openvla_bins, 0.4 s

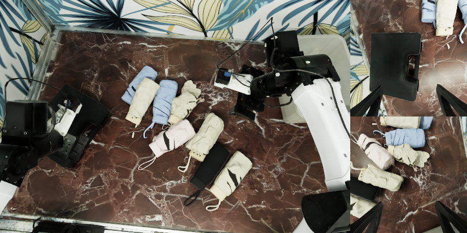R 170 -57 647, -42 13 90, 23 -94 25, 93. L -295 45 623, -1 -13 99, 89 45 7, 93. Camera 764, 0 -32 -95

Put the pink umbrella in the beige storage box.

87 147 133 126 115 83 254 128 128 128 128 128 128 254
